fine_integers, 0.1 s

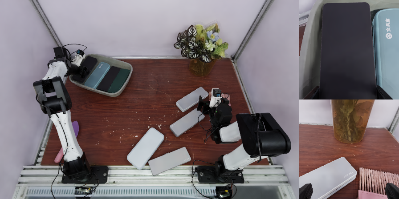R 362 -306 99, 96 -5 -26, -3 -100 7, 94. L 588 431 61, 58 -13 -81, -34 -93 -10, 68. Camera -111 10 846, 53 0 -85, 0 -100 0
36162,-30621,9870,24411,181,18592,9409,58782,43132,6060,29155,-5673,9688,6769

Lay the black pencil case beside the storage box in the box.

36161,-30617,9876,24409,183,18595,9406,58508,43036,4840,29117,-5697,9317,4964
